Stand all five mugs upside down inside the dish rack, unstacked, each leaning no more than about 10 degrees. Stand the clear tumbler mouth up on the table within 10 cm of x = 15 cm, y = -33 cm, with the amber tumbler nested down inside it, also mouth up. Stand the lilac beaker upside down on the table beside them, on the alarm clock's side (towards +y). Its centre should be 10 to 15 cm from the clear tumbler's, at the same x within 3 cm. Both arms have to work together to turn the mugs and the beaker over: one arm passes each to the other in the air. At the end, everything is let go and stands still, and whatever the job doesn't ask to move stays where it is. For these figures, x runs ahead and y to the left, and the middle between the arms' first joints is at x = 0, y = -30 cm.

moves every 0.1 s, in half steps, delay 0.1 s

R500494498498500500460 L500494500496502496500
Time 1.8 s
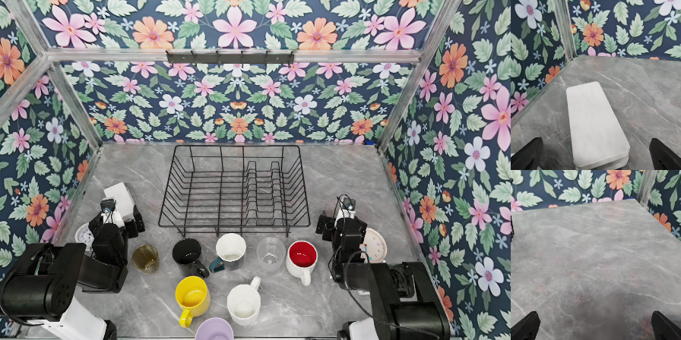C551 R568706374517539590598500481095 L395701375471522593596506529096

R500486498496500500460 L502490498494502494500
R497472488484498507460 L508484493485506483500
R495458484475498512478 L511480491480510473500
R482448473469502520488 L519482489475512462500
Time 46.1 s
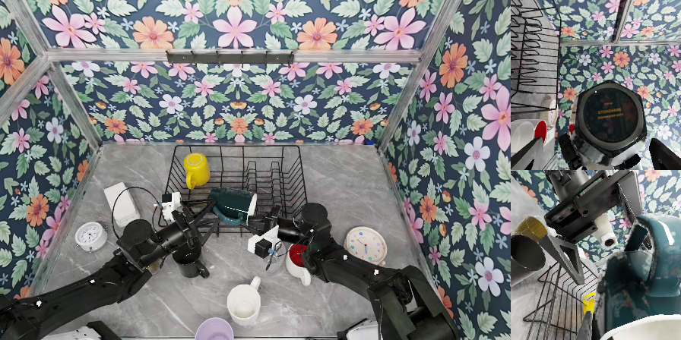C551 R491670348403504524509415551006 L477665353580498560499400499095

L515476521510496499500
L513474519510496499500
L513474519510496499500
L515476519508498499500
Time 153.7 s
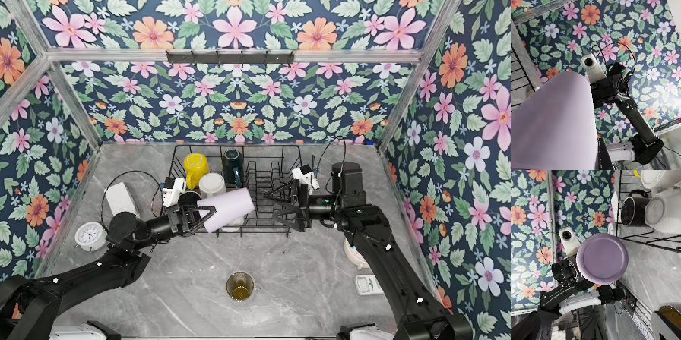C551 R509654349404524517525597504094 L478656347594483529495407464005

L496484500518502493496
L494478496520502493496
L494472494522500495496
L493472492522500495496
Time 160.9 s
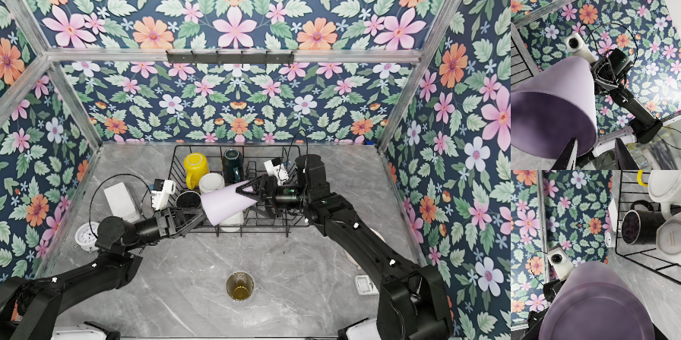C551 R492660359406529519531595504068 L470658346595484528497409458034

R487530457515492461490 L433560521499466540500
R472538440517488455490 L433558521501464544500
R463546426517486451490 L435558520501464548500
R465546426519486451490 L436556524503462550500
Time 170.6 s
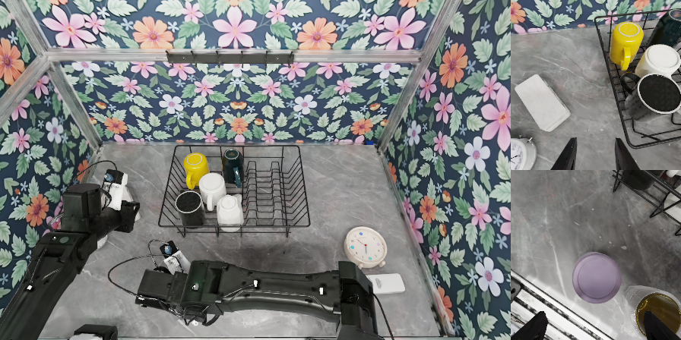C551 R464682310477588542581494559082 L417673362514562578599499483034

hold
hold
hold
hold
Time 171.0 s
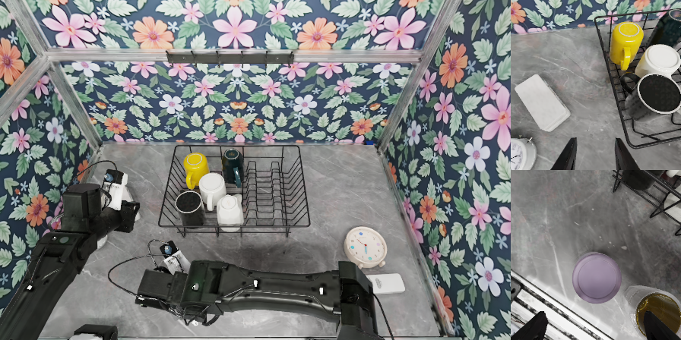C551 R464682310477588542581494559082 L417673362514562578599499483034

done
